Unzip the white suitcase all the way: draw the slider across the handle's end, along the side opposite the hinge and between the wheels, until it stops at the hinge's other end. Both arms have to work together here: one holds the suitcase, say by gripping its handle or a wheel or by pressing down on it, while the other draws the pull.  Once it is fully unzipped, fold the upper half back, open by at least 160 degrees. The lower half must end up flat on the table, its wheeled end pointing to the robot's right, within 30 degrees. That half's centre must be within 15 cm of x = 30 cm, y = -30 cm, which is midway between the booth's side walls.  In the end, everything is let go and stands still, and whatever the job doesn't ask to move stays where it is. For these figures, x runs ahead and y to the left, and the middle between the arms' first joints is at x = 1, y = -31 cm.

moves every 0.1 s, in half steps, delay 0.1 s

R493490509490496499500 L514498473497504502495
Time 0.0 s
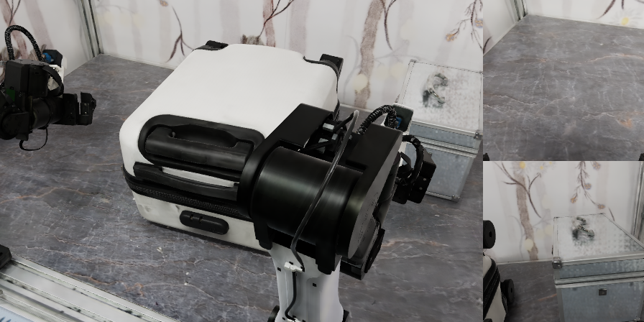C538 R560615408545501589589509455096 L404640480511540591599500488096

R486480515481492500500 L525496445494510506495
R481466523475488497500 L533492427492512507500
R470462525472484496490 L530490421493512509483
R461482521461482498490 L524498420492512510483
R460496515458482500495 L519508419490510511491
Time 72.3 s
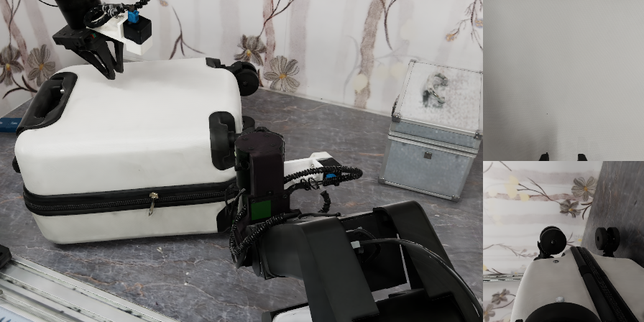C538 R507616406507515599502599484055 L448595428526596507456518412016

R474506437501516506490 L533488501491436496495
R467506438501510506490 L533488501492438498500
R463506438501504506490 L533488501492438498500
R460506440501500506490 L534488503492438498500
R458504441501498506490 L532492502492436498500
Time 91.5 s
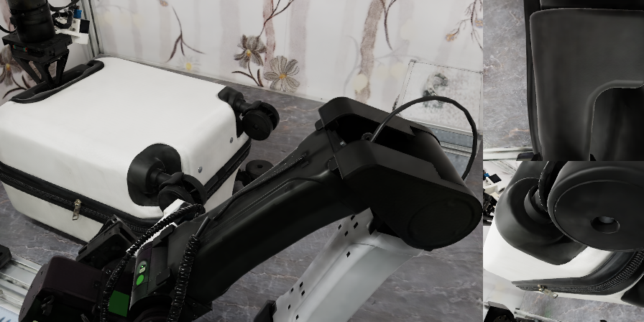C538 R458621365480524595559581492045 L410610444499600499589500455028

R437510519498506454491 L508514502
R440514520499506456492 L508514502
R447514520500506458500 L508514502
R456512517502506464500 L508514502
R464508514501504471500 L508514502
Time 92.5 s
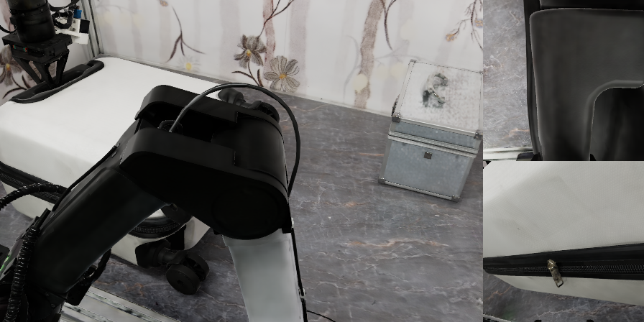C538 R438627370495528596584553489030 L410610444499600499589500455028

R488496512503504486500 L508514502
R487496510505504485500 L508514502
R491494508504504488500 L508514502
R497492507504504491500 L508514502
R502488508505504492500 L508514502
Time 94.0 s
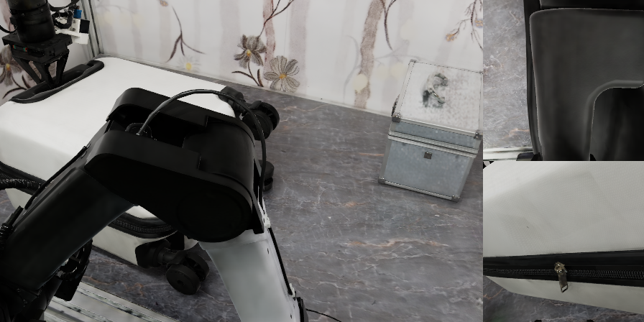C538 R436627372501526597588545487030 L410610444499600499589500455028

R498508520494504501500 L508514502
R496514540488510500500 L508514502
R495514538488510500500 L508514502
R491520536486508499495 L508514502
R492524526485506498495 L508514502
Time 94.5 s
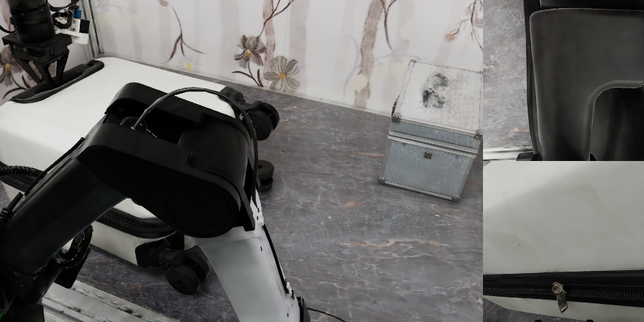C538 R436627378507527596587546481029 L410610444499600499589500455028

R492526526482506497495 L508514502
R496524524484504496500 L508514502
R501522521486502497500 L508514502
R501520513489498497500 L508514502
R497520511489496497500 L508514502
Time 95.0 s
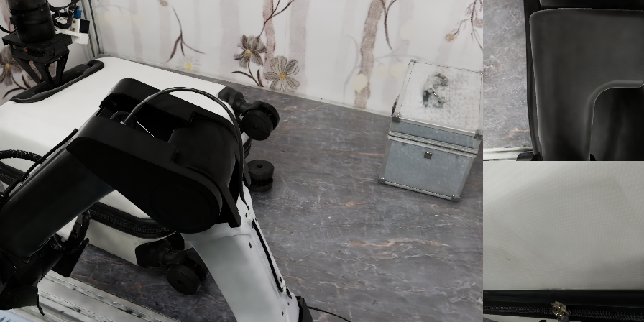C538 R436629383512531594586545474024 L410610444499600499589500455028

R497520511492496498500 L508514502
R500522512492496498500 L508514502
R503522512492496498500 L508514502
R503522510492496498500 L508514502
R504520507492496498500 L508514502
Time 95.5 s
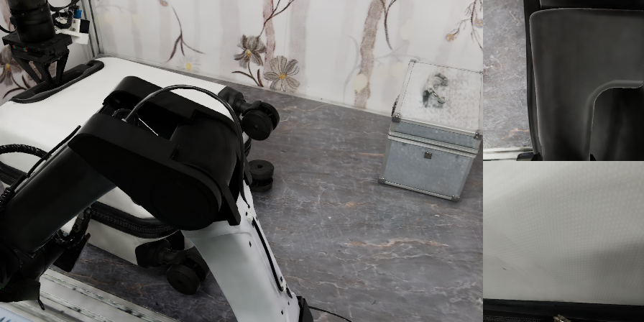C538 R435630385511532594586545474024 L410610444499600499589500455028

R507518508493496497495 L508514502
R508516505493498497495 L508514502
R508514505493498497492 L508514502
R508512505493498497494 L508514502
R508512505495498499500 L508514502
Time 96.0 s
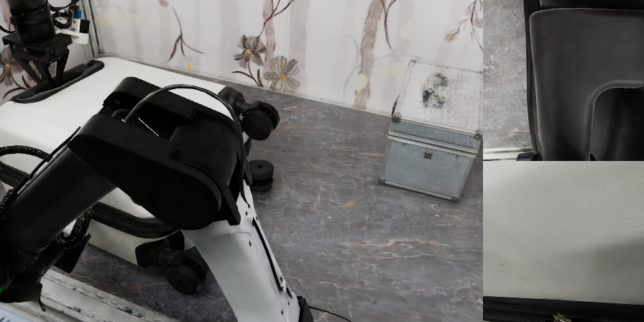C538 R435631386510533594586544475016 L410610444499600499589500455028

R509512504495500499500 L508514502
R508506502 L508514502
R507502503 L508514502
R507498503499500498495 L508514502
R507498503499502498495 L508514502
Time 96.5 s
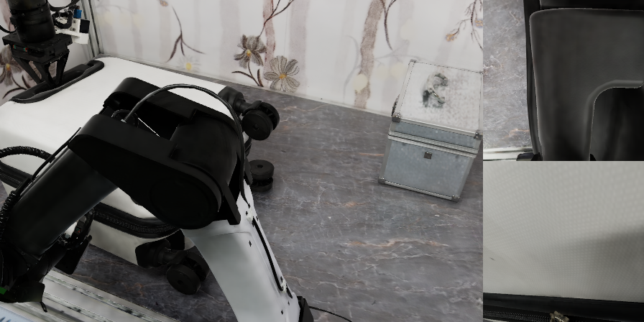C538 R435633386509535593586544475013 L410610444499600499589500455028

R507496503500502500495 L508514502
R505494504500502500495 L508514502
R507494503500502500495 L508514502
R507494503502502499495 L508514502
R505494504503502501495 L508514502
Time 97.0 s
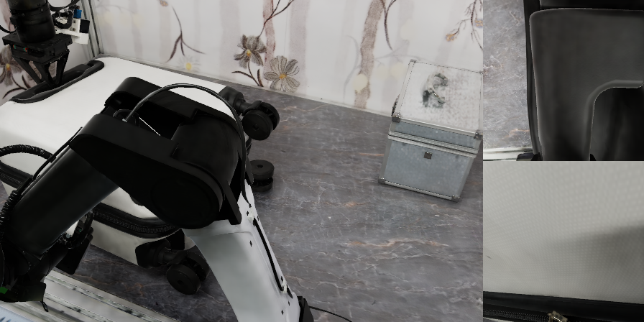C538 R435633386509536593588542475007 L410610444499600499589500455028

R505494504502504503495 L508514502
R505494504503504505506 L508514502
R505494504504504507500 L508514502
R505494504504504507500 L508514502
R505494504504504507500 L508514502
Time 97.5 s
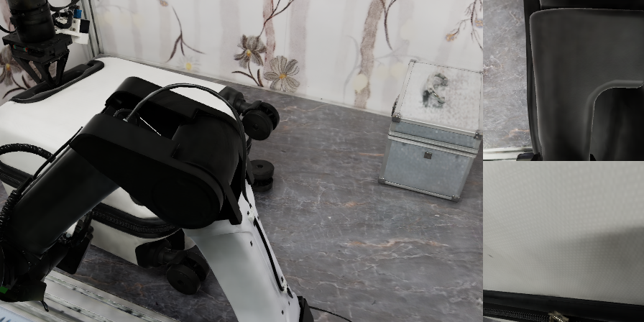C538 R435633386509536593588540476007 L410610444499600499589500455028

R505494504504504507500 L508514502
R505494504504504507500 L508514502
R505494504504504507500 L508514502
R505494504504504507500 L508514502
R505494504504504507500 L508514502
R505494504504504507500 L508514502
R514496496503504505500 L508514502
R523498491501504506500 L508514502
R535500484502502508500 L508514502
R548500478502502508500 L508514502
R562502472501500509500 L507514503
R569502468500500512500 L507514503
R574504465497496514500 L505514504
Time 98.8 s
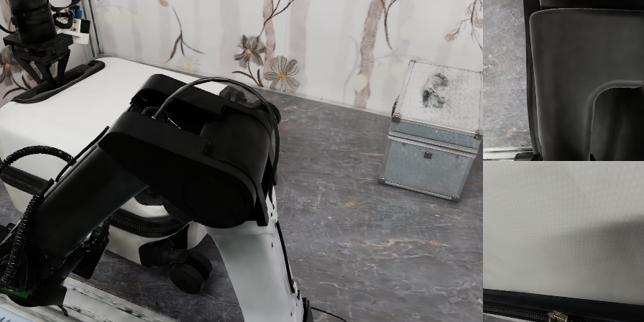C538 R442633382506539592588541477007 L411610444499600498590500456028

R574504465493494516500 L503514505
R570506465490484511500 L501514506499504505490
R567508467489476504500 L501514506
R557508475493470492500 L501514506499504505490
R547508481496466481500 L501514506499504505490
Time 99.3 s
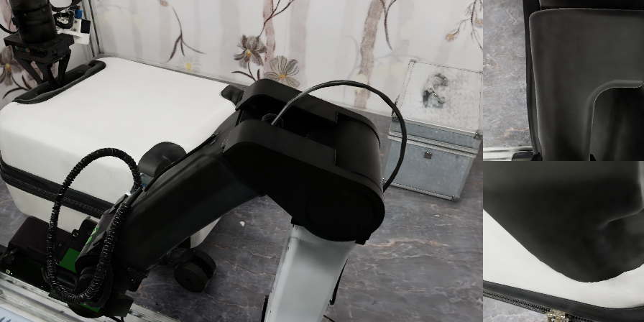C538 R456632375493545589588545485007 L411610444500600498590500457028

R537510487500464472500 L500514507499504505490
R533510492503462466500 L500514507499504505490
R523510496505472469500 L500514507499506505490
R522510498507472468500 L500514507499506505490
R520512498507470465500 L500514507499506505490
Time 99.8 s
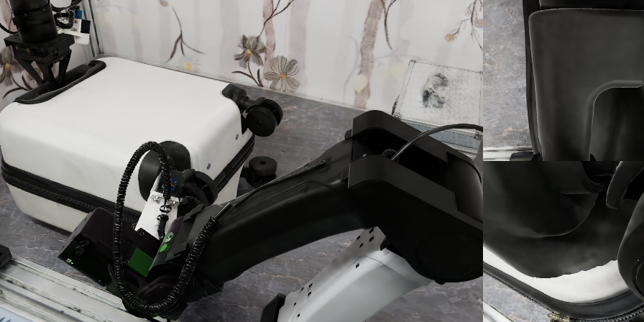C538 R463632373479547585592538502006 L412611444500600498591499458028

R523512496507468465500 L500514507499506505490
R514510496507474468500 L498512508499508505490
R511512496507472465500 L498512508500508507490
R510510494507470465500 L496512509501510506490
R516512495509466464500 L496512509501510506490
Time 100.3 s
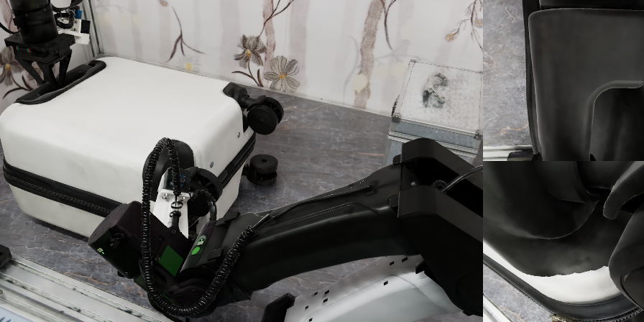C538 R467632373472547584594533512007 L412611443500600498591499459028

R513512495509468464500 L496512509500510507490
R506512494508472467500 L495512508500510507490
R498508492508478470506 L495512508501512506490
R493506492507480473500 L495512508501512506490
R493506492506482475500 L495512508500512507490
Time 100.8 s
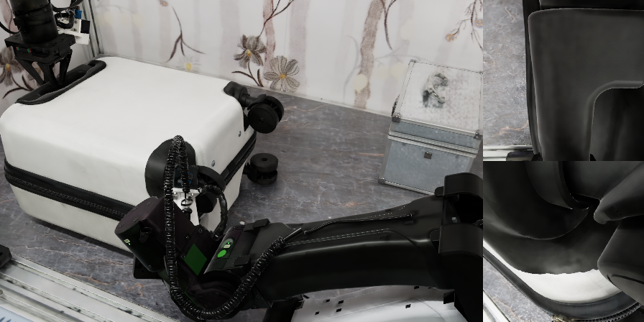C538 R470633374468547582594529521008 L412611443500600498592499460028

R493506492505484478500 L495512508500512507490
R493506492504486479500 L497512507500512504490
R493506492503488482500 L497512507500512504490
R496506493502490485500 L497512507500512504490
R496506493502492487506 L497512507500512504490
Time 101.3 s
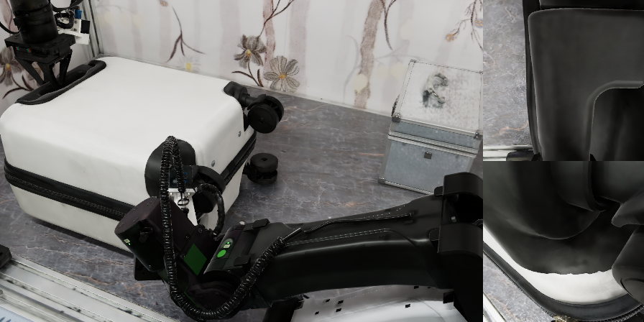C538 R470633374468547582594523524009 L412611444500600498592499460028

R495504496501492490500 L497512507499512505490
R494504494499494494500 L497512507500512504490
R494502494 L497512507500512504490
R495502496 L497512507500512504490
R497502495 L497512507500510504490
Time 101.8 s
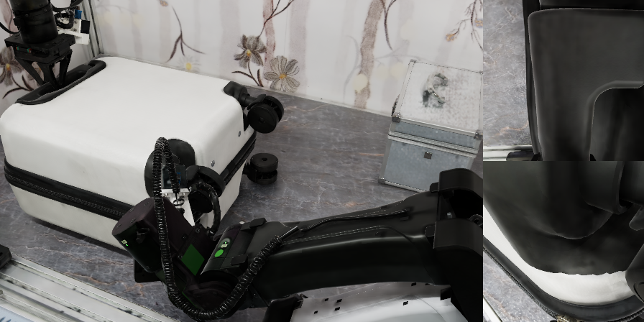C538 R469633374468547582595518526010 L412611444500600498592499460028

R498502497 L497512507500512504490
R498502497 L497512507500512504490
R498502497 L497512507500512504490
R498502497 L497512507500512504490
R498502497 L497512507500512504490
R498502497499498503506 L497512507500512504490
R499502498500500500514 L497512507500512504490
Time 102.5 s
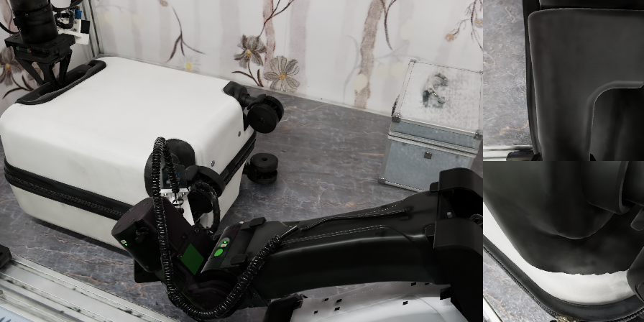C538 R469633374469547582595517526010 L412611444500600497592499460028

R502502499500500500509 L497512507500510504490
R503496501500508504511 L497512507500510504490
R504472514510520517505 L497512507500512504490
R502458520517526520500 L497512507501512506490
R503442528524532521500 L497512507501510506490
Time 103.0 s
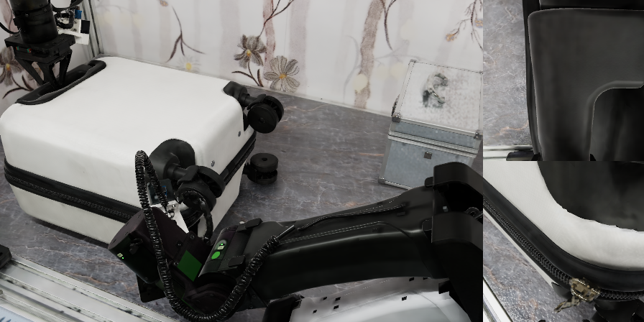C538 R470638369469556577593503536025 L412611444500600497592499460028

R507434538528538523500 L497512507500510504490
R507428543530540526500 L497512507500510504490
R506432541527538530500 L497512507500512504490
R504438537522534533500 L497512507500512504490
R509442534517528536500 L497512507500510504490
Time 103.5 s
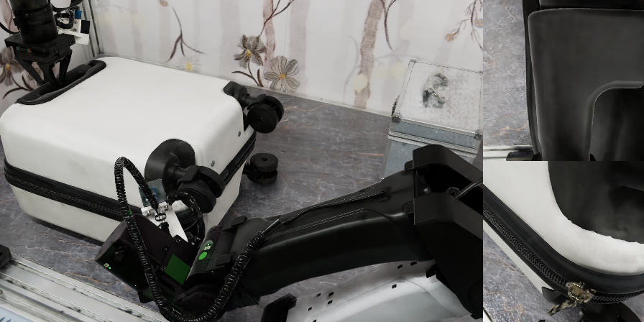C538 R471637371477552582594492532026 L412611444500600497592499460028

R514446531512524539500 L497512507500512504490
R521450532508520540500 L497512507500512504490
R523456531503516540500 L497512507500510504490
R523470526498512536500 L497512507500510504490
R522480522496510533500 L497512507500512504490
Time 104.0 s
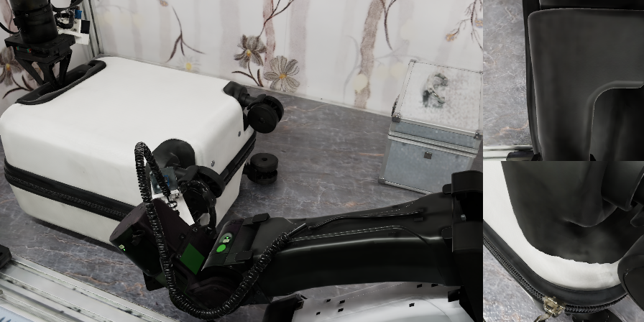C538 R474632373474550583595498532026 L412611444500600497592499460028

R517480520498510532500 L497512507500510504490
R513482518499506533500 L497512507500510504490
R513478518499506538500 L497512507500510504490
R512476521499506538500 L497512507500512504490
R505474520502510534500 L497512507500512504490
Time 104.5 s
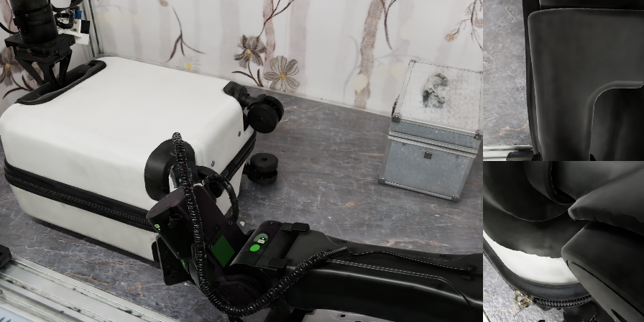C538 R478633373467553578593505536026 L412611444500600497592499460028

R497474518504512530500 L497512507500510504490
R495474519506514529500 L497512507500510504490
R499470522508518528500 L497512507500510504490
R500468523509520530500 L497512507501512506490
R501466525510522529500 L497512507501510506490
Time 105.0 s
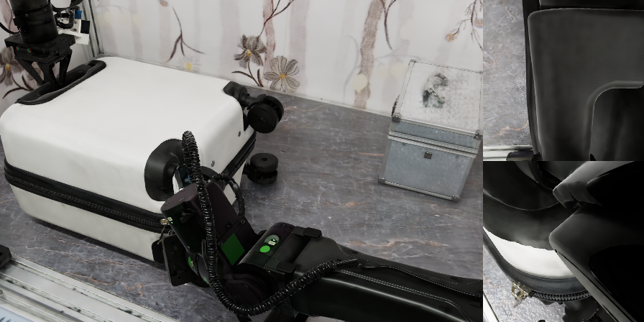C538 R478634372463555575591507540026 L412611444500600497592499460028

R501466525510520529500 L497512507500510504490
R498466524509518527500 L497512507500510504490
R496466521507516524500 L497512507500510504490
R495474515507510519500 L497512507500512504490
R493482509504506514500 L497512507500512504490
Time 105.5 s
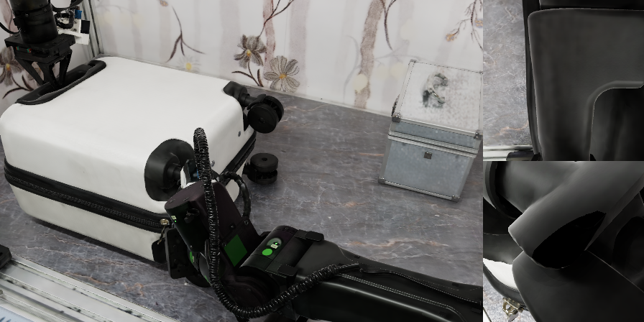C538 R479631375464550579593514533026 L412611444500600497592499460028

R493490504502502508500 L497512507500512504490
R497496502 L497512507500510504490
L497512507500512504490
R499504498 L497512507500512504490
R501504497 L497512507500512504490
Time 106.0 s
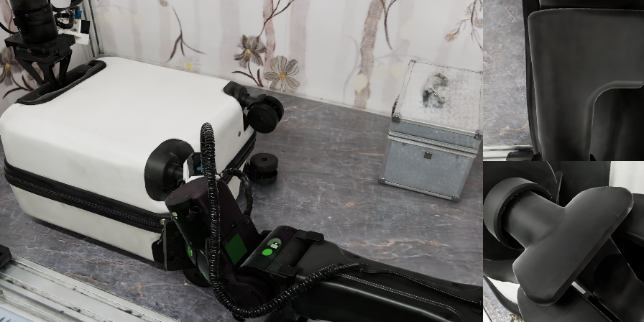C538 R478629376464546581593518531026 L412611444500600497592499460028

R501504497 L497512507500510504490
R501504497 L497512507500510504490
R501504497 L497512507500512504490
R501504497 L497512507500512504490
R501504497 L497512507500510504490
R501504497 L497512507500510504490
R499504498 L497512507500512504490
L497512507500512504490
L497512507501512506490
L497512507501510506490
R499500491 L497512507500510504490
R500500484 L497512507500510504490
R496500481509508492500 L497512507500510504490
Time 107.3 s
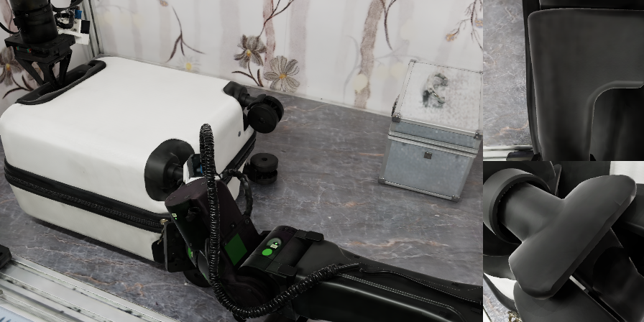C538 R478630375464547580593517532026 L412611444500600497592499460028

R492498486520520490500 L497512507500510504490
R490496495528532488500 L497512507500510504490
R496490509533544492500 L497512507500512504490
R495474519539552502500 L497512507500510504490
R489458521542552512500 L497512507500510504490
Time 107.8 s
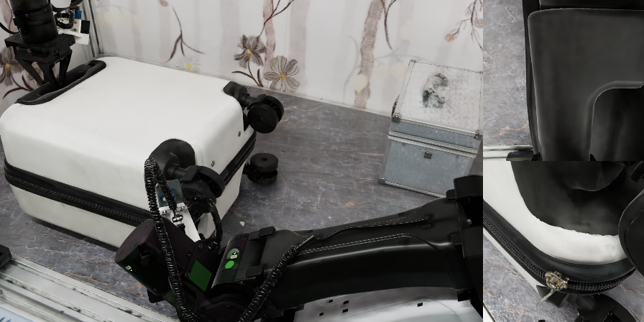C538 R474636370474546585595498530026 L412611444500600497592499460028

R486446520537542522500 L497512507500512504490
R484444519535534528500 L497512507500510504490
R490452518533530527500 L497512507500510504490
R488460514526524520500 L497512507500510504490
R491462517521518520500 L497512507500512504490
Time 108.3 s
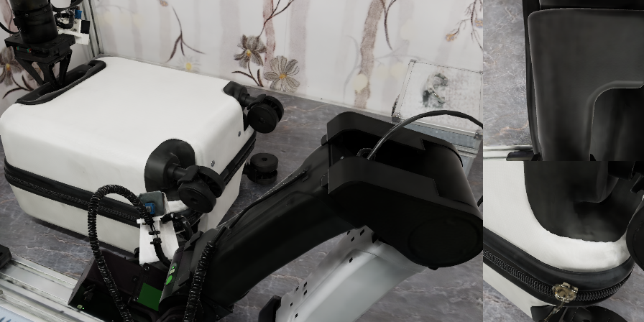C538 R471635372491532594599492512026 L412611444500600497592499460028

R496466521514514520500 L497512507500510504490
R501466525513512518500 L497512507500510504490
R507472526512512512500 L497512507500510504490
R511476522512512509500 L497512507501510506490
R509482511509506504500 L497512507501512506490
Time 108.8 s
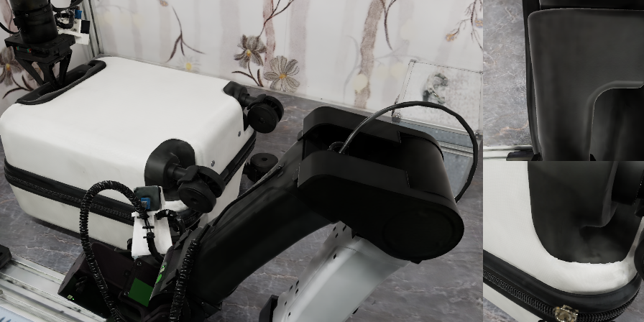C538 R469632375493528596600498507026 L412611444500600497592499460028

R509486507508504502500 L497512507500510504490
R510488505508506502500 L497512507500510504490
R510488505507506503500 L497512507500510504490
R511488503505506501500 L497512507500510504490
R511490503505506501500 L497512507500512504490
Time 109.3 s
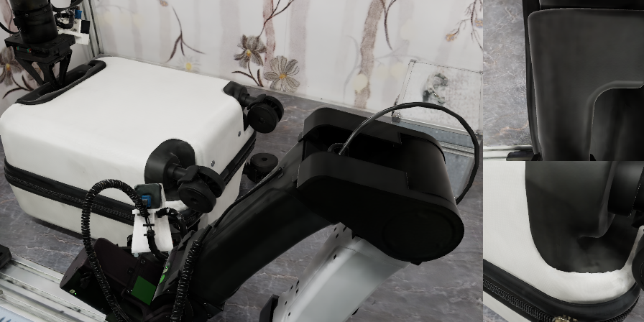C538 R469631375493526596600500507026 L412611444500600497592499460028

R508494502 L497512507500512504490
R505498501 L497512507500510504490
L497512507500510504490
L497512507500510504490
L497512507500510504490
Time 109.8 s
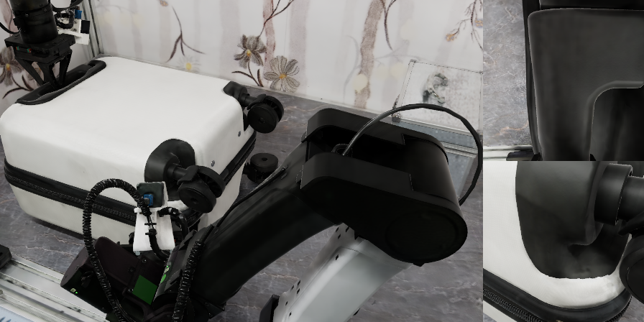C538 R470630376495524597600500505026 L412611444500600497592499460028

R507498500497498499500 L497512507500512504490
R511494498494494501500 L497512507500512504490
R516496500486486504500 L497512507500510504490
R513502499476480503500 L497512507500510504490
R513510499473472502500 L497512507500510504490
R511516498472468500500 L497512507500512504490
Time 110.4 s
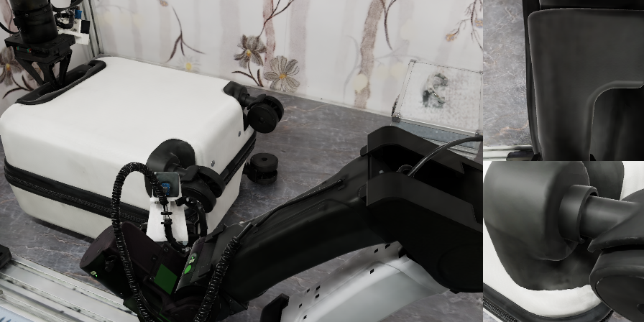C538 R473628376489529595599508509026 L412611444500600497592499460028

R515518498475466501500 L497512507500510504490
R516520500479466501500 L497512507500510504490
R518520499484470500500 L497512507501512506490
R513520499487470501500 L497512507501512506490
R498516492489468502500 L497512507500512504490
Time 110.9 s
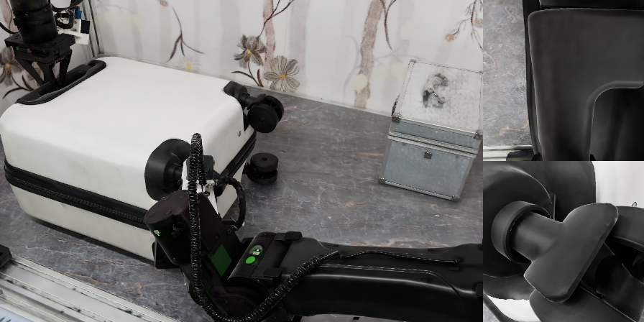C538 R478627378472537588595520522026 L412611444500600497592499460028

R494518490490466506500 L497512507500512504490
R493518488491464508500 L497512507500512504490
R491518489492466507500 L497512507500512504490
R484518484494470501500 L497512507500512504490
R477518481493474497500 L497512507500512504490
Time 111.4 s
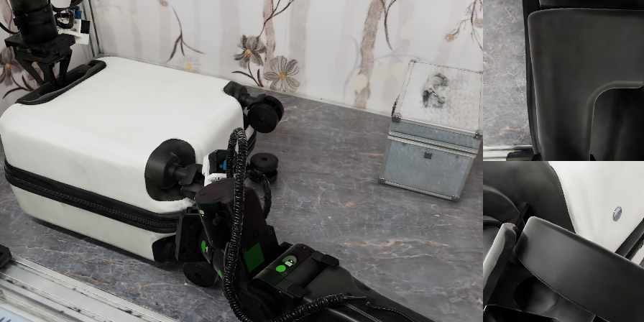C538 R481627379460536584591529531026 L412611444500600497592499460028

R480518482495480496500 L497512507500512504490
R480510486497484499500 L497512507500512504490
R481502488498486501500 L497512507500512504490
R483496491501488502500 L497512507500512504490
R487494494501492502500 L497512507500512504490
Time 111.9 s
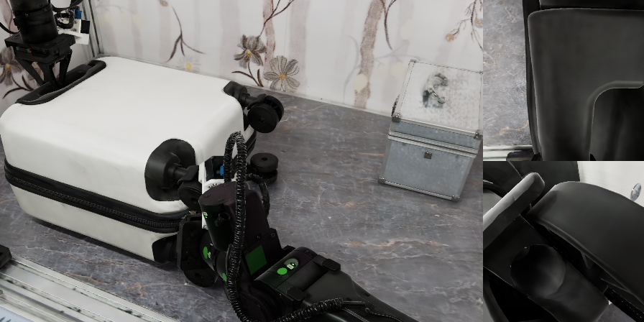C538 R480630378455539580589528536026 L412611444500600497592499460028

R492494498 L497512507500512504490
R496492500 L497512507500512504490
R498494501 L497512507500512504490
R499494503 L497512507501512506490
R499492503 L497512507501512506490
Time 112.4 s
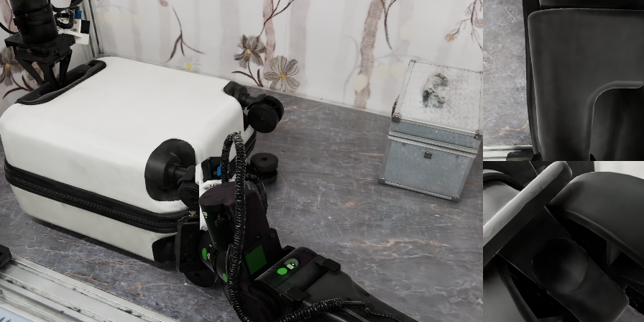C538 R479630377453540579588528538026 L412611444500600497592499460028

R499494503 L497512507500512504490
R499494503 L497512507500512504490
R499494503 L497512507500512504490
R501494502 L497512507500512504490
R501496502 L497512507500512504490
L497512507500512504490
L497512507500512504490
L497512507500512504490
L497512507500512504490
L497512507500512504490
L497512507500512504490
R504498502502494503500 L497512507500512504490
R508498505503490505500 L497512507500512504490
R510500505504484507500 L497512507500512504490
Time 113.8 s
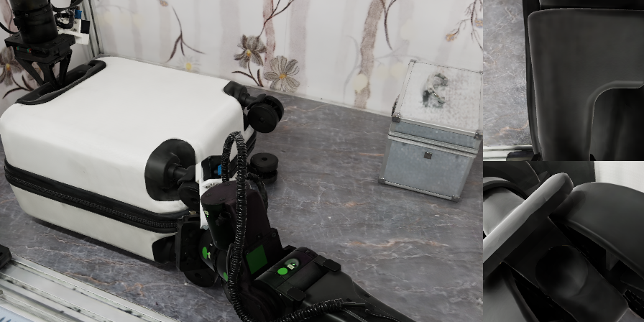C538 R480629378453538580588529538026 L412611444500600497592499460028

R502508499503478505500 L497512507500512504490
R497518495501474502500 L497512507500512504490
R497520495500474500500 L497512507501512506490
R501520497501476497500 L497512507501512506490
R502522499501476495500 L497512507500512504490
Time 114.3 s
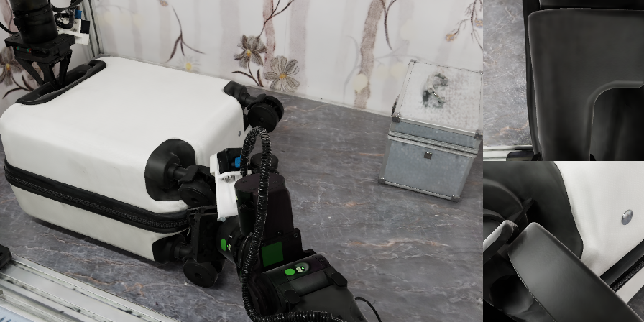C538 R483627380445533577583531546026 L412611444500600497592499460028

R500524500503476493500 L497512507500512504490
R500524500504476491500 L497512507500512504490
R501524502505476492500 L497512507500512504490
R501526502505478492500 L497512507500512504490
R502524499503482493500 L497512507500512504490
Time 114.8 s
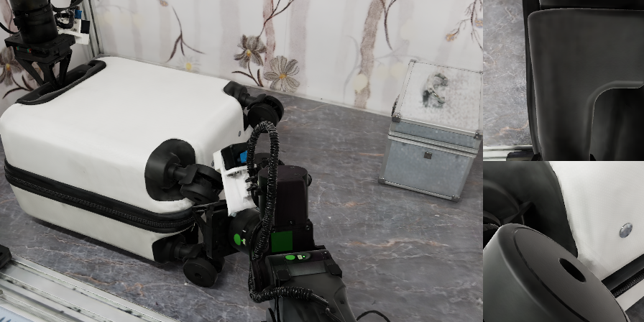C538 R484628382437531571578526557026 L412611444500600497592499460028

R503524501503484493500 L497512507500512504490
R504524502503484493500 L497512507500512504490
R507524503501488495500 L497512507500512504490
R508522505501488495500 L497512507500512504490
R505520504502488496500 L497512507500512504490
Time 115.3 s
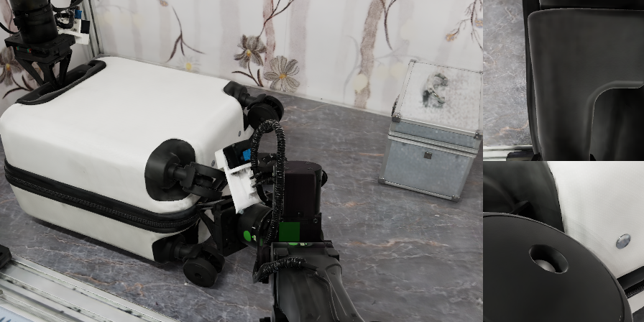C538 R485628384432529567573521565026 L412611444500600497592499460028

R505518504501490497500 L497512507500512504490
R504512507501490497500 L497512507500512504490
R501502509504488500500 L497512507500512504490
R501498509504488500500 L497512507500512504490
R503498512504490500500 L497512507500512504490
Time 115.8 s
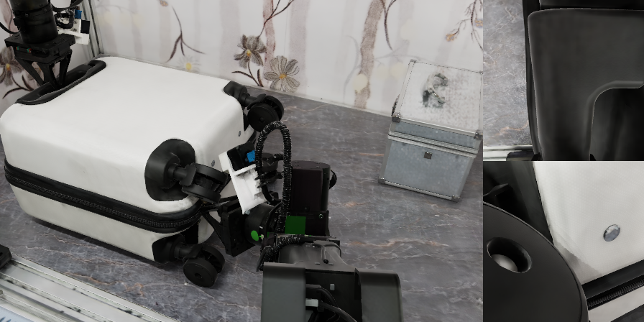C538 R487631386430530564571519568026 L412611444500600497592499460028

R503496512504492500500 L497512507500512504490
R503496512504494500500 L497512507501512506490
R502496515503494501500 L497512507501512506490
R503498517503494501500 L497512507500512504490
R503496517501494502500 L497512507500512504490
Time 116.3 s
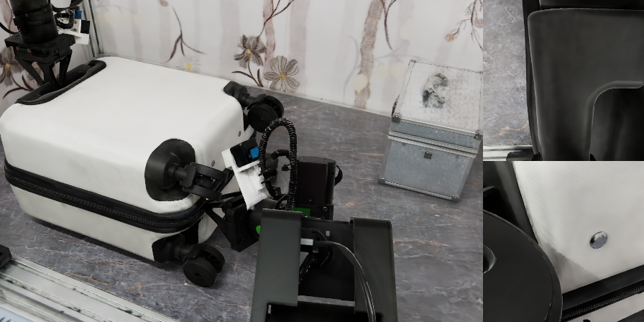C538 R488631389428529562568518571026 L412611444500600497592499460028

R502496515501494502500 L497512507500512504490
R504496514501494502500 L497512507499512505490
R504498511 L497512507499512505490
R504498514 L497512507500512504490
R505498516 L497512507500512504490
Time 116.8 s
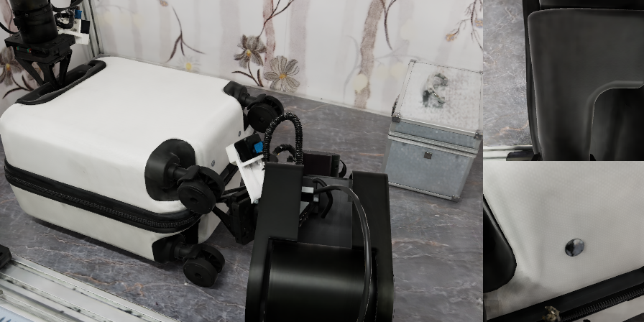C538 R489632392426529560566520572026 L412611444500600497592499460028

R505498516 L497512507500512504490
R506498517501498502500 L497512507500512504490
R507498519 L497512507500512504490
R506498517 L497512507500512504490
R504498511 L497512507500512504490
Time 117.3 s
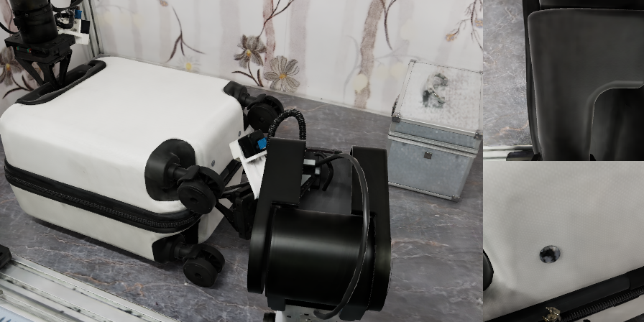C538 R490632395425529560566521572026 L412611444500600497592499460028

R501496506 L497512507500512504490
R500498504 L497512507500512504490
R500498504 L497512507501512506490
R500498504 L497512507500512504490
L497512507500512504490
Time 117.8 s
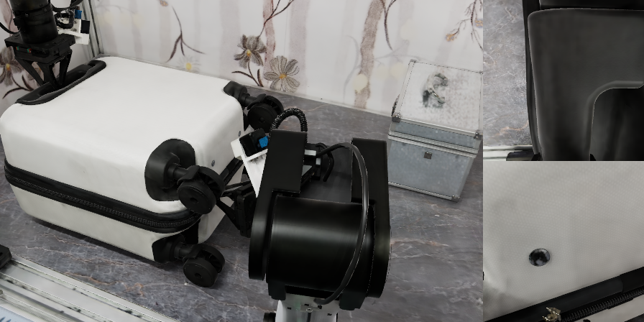C538 R490632396425529560566520572026 L412611444500600497592499460028

L497512507500512504490
L497512507500512504490
L497512507500512504490
L497512507500512504490
R502496508498494501500 L497512507500512504490
R508496516499488498500 L497512507500512504490
R510498529498484497500 L497512507500512504490
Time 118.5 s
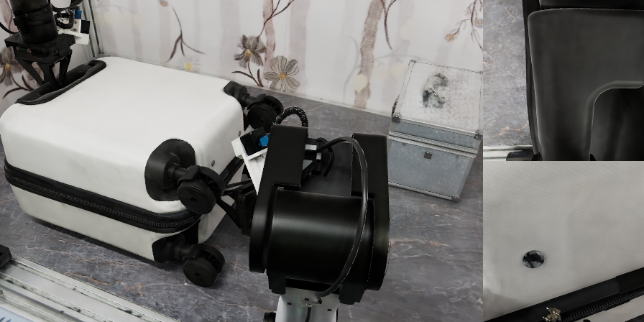C538 R491633397425529559565521573026 L412611444500600497592499460028

R513498534498480497500 L497512507500512504490
R514498538501478497500 L497512507500512504490
R513500541501474497500 L497512507500512504490
R511500542502472499500 L497512507500512504490
R511500542501472502500 L497512507500512504490
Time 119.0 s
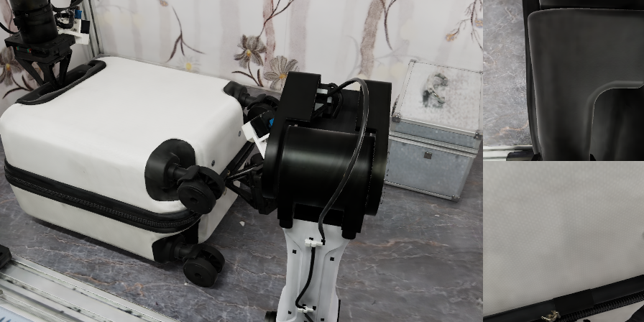C538 R496633407420533551559520578026 L412611444500600497592499460028

R511500538503472505500 L497512507500512504490
R506500534502472508500 L497512507501512506490
R504500530502472511500 L497512507500512507490
R500500523499474514500 L497512507500512504490
R493500509497478514500 L497512507500512504490
